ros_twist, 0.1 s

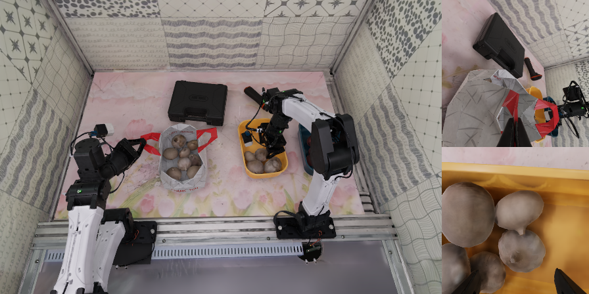R 281 -191 67, -17 17 -97, 97 20 -14, 73. L 229 230 217, 79 -48 -37, 4 -57 82, 4. Camera -188 4 925, 49 -3 -87, -3 -100 1

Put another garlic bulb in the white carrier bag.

right_twist: {linear: {x: 0.000, y: 0.011, z: -0.041}, angular: {x: 0.00, y: 0.00, z: 0.00}}
right_gripper: {position: 0.073}
left_twist: {linear: {x: 0.000, y: 0.000, z: 0.000}, angular: {x: 0.00, y: 0.00, z: 0.00}}
left_gripper: {position: 0.000}
